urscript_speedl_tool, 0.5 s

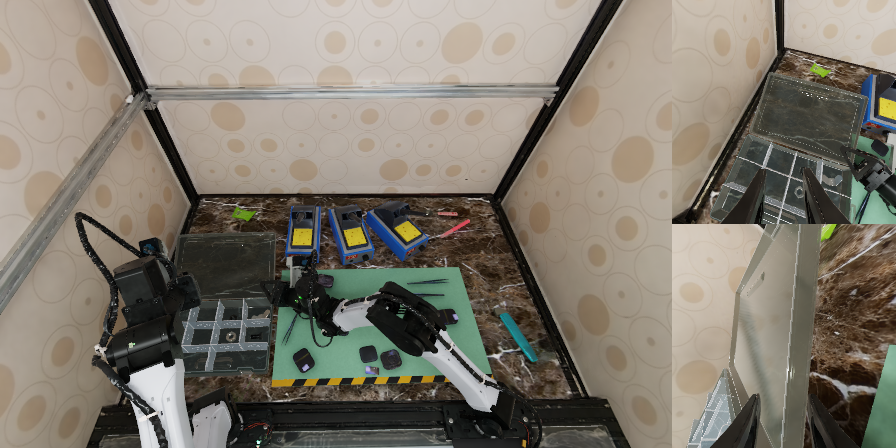R -190 854 467, -83 22 51, 45 80 40, 35. L -329 608 339, -28 61 74, 94 0 35, 28. Camera 898, 1 77 63, 100 -1 0

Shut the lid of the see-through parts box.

speedl(in_tool([0.021, -0.002, 0.001, 0.26, -0.85, -0.01]), a=5) # right
rq_move(156) # right
speedl(in_tool([0.000, 0.000, 0.000, 0.00, 0.00, 0.00]), a=5) # left
rq_move(182) # left
